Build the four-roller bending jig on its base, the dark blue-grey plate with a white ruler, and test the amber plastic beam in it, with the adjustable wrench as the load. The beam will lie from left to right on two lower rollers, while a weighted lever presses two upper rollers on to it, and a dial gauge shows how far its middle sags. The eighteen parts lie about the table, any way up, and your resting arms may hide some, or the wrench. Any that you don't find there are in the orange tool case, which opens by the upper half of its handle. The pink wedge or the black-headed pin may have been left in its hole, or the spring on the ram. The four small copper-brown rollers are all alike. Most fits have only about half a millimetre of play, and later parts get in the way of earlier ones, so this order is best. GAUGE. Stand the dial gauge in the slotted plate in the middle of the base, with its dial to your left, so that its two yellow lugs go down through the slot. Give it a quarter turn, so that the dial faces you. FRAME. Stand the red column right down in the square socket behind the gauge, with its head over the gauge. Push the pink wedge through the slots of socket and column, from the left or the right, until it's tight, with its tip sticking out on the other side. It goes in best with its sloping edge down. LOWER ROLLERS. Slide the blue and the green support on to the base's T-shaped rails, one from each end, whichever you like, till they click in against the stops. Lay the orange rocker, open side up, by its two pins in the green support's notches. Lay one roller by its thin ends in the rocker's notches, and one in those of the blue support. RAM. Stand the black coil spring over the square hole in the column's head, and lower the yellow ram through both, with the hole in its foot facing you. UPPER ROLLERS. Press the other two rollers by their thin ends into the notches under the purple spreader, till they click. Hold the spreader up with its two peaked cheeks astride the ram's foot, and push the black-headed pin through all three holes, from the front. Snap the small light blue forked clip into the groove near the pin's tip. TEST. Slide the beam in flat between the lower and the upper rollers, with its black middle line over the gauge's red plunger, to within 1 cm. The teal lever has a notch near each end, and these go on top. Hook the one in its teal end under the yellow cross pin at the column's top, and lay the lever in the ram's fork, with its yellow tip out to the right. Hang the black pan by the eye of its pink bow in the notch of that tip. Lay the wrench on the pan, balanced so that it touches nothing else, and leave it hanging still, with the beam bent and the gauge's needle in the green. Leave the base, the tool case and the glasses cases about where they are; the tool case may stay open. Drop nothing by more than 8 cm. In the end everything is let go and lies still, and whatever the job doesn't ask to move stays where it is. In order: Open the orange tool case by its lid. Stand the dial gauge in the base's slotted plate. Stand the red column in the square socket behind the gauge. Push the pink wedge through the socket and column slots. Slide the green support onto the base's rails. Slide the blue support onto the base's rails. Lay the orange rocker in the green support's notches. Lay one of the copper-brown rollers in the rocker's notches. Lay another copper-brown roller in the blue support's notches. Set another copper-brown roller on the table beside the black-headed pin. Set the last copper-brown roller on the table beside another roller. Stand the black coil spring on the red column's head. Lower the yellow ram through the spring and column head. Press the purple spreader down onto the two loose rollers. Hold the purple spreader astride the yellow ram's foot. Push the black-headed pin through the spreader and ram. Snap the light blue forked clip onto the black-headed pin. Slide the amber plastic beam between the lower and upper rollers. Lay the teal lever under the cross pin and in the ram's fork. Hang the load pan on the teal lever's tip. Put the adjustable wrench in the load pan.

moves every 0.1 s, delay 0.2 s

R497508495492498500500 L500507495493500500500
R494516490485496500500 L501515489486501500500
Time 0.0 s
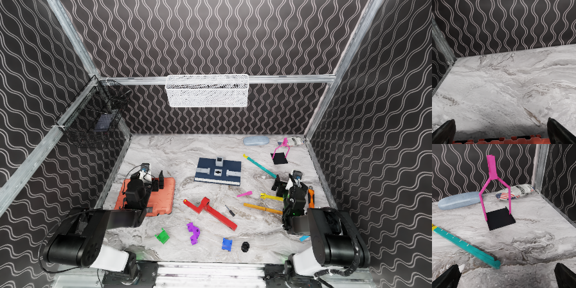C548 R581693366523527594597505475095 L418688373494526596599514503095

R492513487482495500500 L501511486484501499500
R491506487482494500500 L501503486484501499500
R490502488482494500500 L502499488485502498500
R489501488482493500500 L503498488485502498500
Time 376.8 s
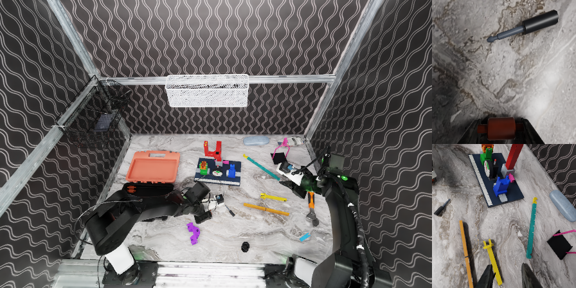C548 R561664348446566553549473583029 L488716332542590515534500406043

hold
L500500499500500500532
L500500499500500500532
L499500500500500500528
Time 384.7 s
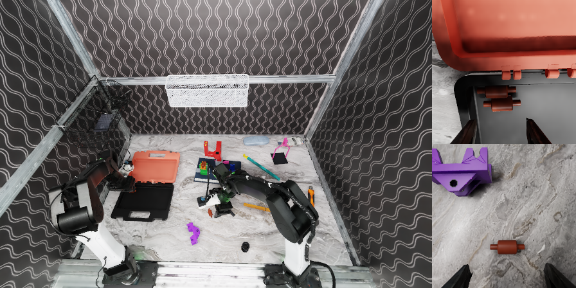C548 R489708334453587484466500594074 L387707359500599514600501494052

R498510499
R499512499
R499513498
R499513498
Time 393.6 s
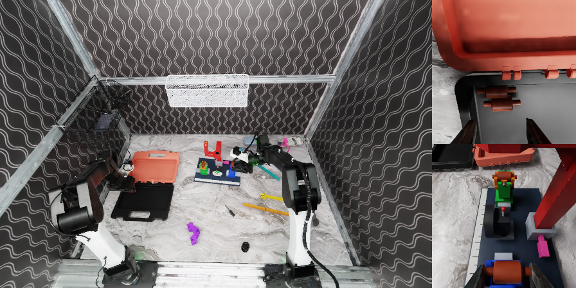C548 R514696386417554510511498599044 L387706360500599514600501494052

R500503498
R500502498
R500502498
R500502498
R500502498
R500502498
R500502498
R500502498
R500502498
R500502499
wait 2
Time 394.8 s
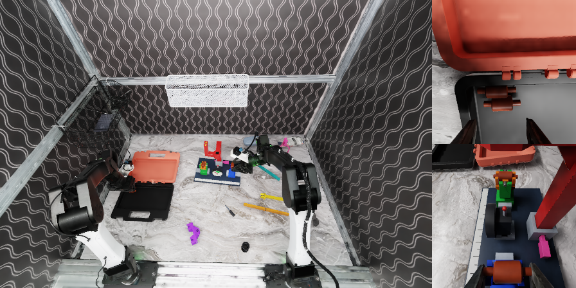C548 R514696386416554510511498599044 L387706360500599514600501494052

hold
R501502500499500499490
R501503499498499499490
R501504499
R500506499497499499490
R501507499497500499490
R501509499497500498490
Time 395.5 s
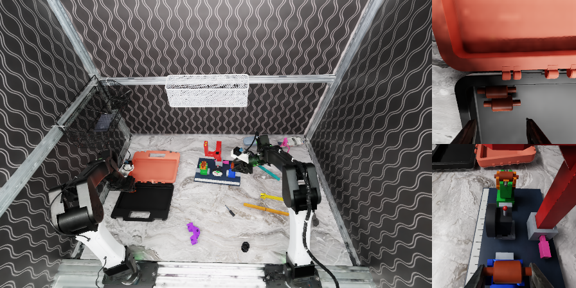C548 R514696385416553510510498599044 L387706360500599514600501494052

R502510500497501498490
R502511500497501498490
R502511500497501497490
R502511500497501497490
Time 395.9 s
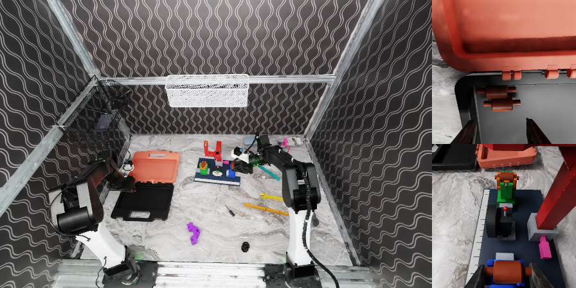C548 R514696385415552509510498600044 L387706360500599514600501494052

R502511500497501497490
R501511500497501497490
R502511500497501497490
R500500500500500500490
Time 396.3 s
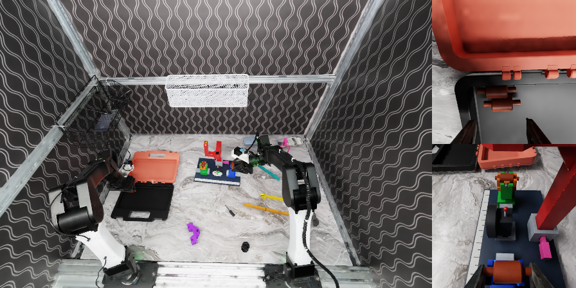C548 R514696386415551509509499600044 L387706360500599514600501494052

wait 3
R500500500
R500499500
R500498499
R499498499
R499498499
R499498498
R499498498
R499498498
R499499498
R499500498
R499500498
R499500498
R500500498
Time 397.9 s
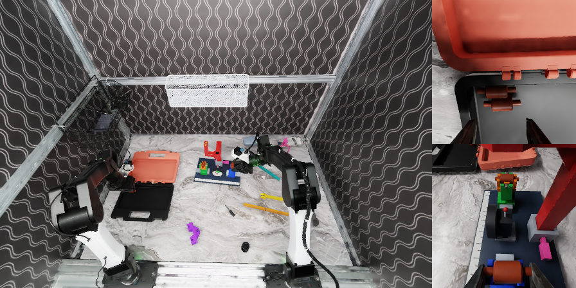C548 R514696386414551509509499600044 L387706360500599514600501494052

R500500498
R500500498
R500500498
R500500498
R500500498
R500486502504500502490
R501471507508499505490
R501473506508499504490
R500477504506499504490
R499479503505499503490
R499482502505499503490
R499484502504499502490
R499487501503500502490
R499489500502500501490
R499492499
R499494499501500501490
R499496499
R499498499500500500490
R499500499
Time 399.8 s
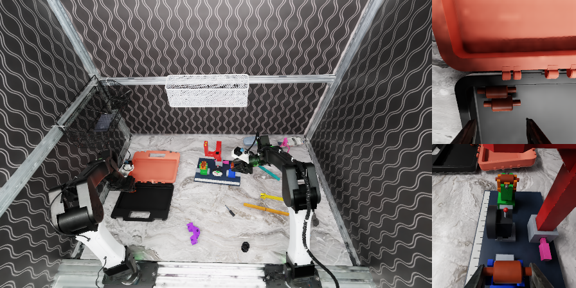C548 R514696385414550509509498600044 L387706360500599514600501494052

R500501499499500499490
R500503498
R500503499
R500503499
R500503499
R500503498
R500503499
R500503499
R500502499
R500502499
R499501497497500498490
R499500495495500496490
R500496495494500495490
R500493496494500495490
R500488498496500497490
R499483501
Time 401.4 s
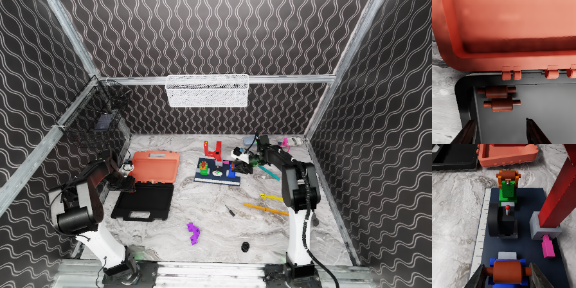C548 R515697384417555507510502599044 L387706360500599514600501494052

R498482501
R497483502
R497485502501499504490
R497487502501499504490
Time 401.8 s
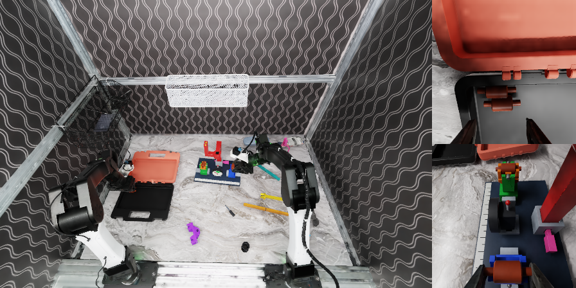C548 R515697384419559506511504599044 L387706360500599514600501494052

R497488502501499504490
R497489502501499504490
R497490502501499504490
R497491502501499504490
R497492502501499504490
R497493502501499504490
R497493502501499504490
R497493502501499504490
R497493501501499504490
R497493502501499504490
R497493501501499504490
R497493501501499504490
R498492501501499503490
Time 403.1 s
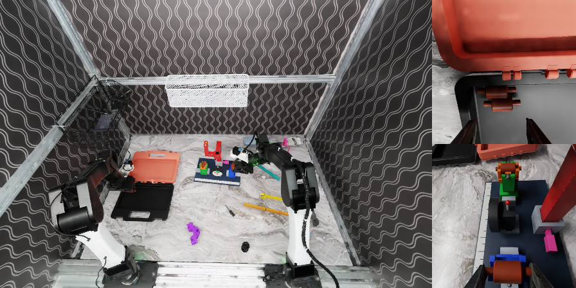C548 R515697384419558506511505599044 L387706360500599514600501494052

R498492501501499503490
R498492501501499503490
R498493501
R499494501
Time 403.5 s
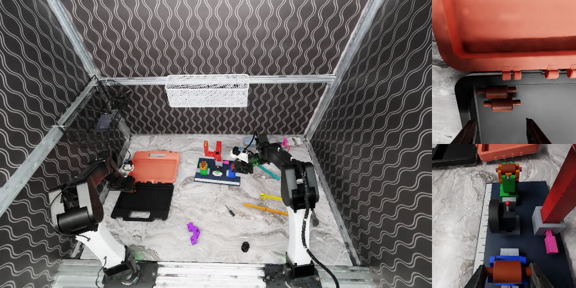C548 R515697384418557505510505599044 L387706360500599514600501494052

R500496502
R501497503
R501498503
R501500503
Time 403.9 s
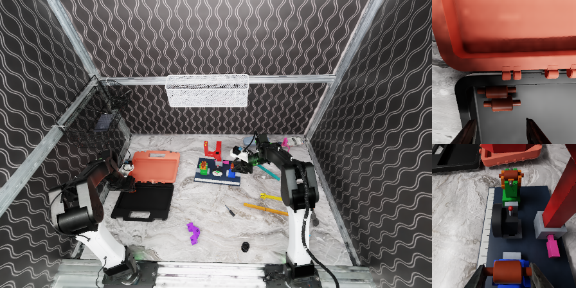C548 R514695384417555504509506599044 L387706360500599514600501494052

R501500502
R501500502
R501500502
R501500502
R501500502
R501500502502501499490
R501499503
R501500503
R502501501
R502501501
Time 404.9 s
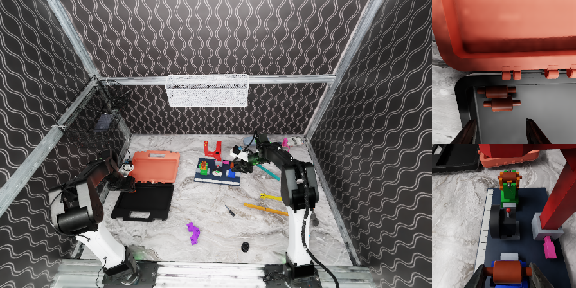C548 R514695385417555505509504600044 L387706360500599514600501494052

R502501501
R502501501
R502501501
hold
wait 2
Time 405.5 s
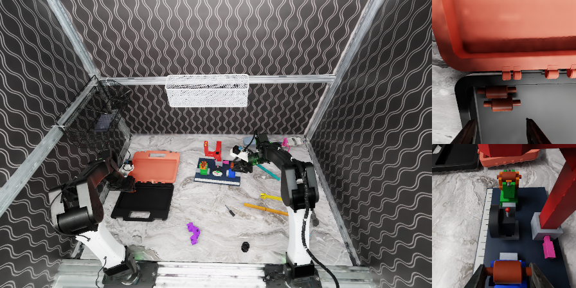C548 R514695385417555506509504599044 L387706360500599514600501494052

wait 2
R500501500
R501502500499501499490
R501503500
R501504499
R500504499
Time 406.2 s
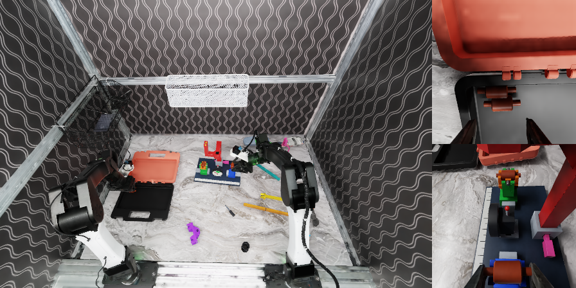C548 R514696385418556506510504599044 L387706360500599514600501494052

R500504500
R500505500
R500505500500502501490
R500506500
R500508498499503501490
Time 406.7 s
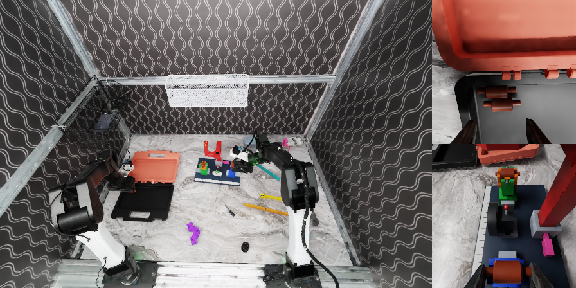C548 R514696386418556507510503599044 L387706360500599514600501494052

R500508496498503500490
R500500500500500500490
R500500500
hold
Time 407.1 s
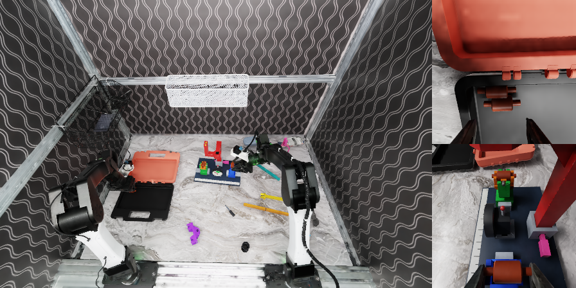C548 R514696386416554508512502599044 L387706360500599514600501494052

hold
hold
hold
R499501499
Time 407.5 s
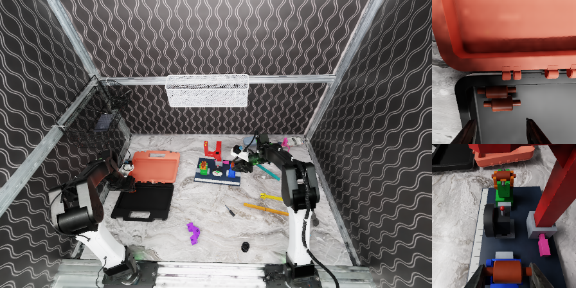C548 R515695386417555508512503599044 L387706360500599514600501494052

R498502498
R498502497
R498502496
R498502496
R498502496
R497502496
R498502496
R498502496
R499501497
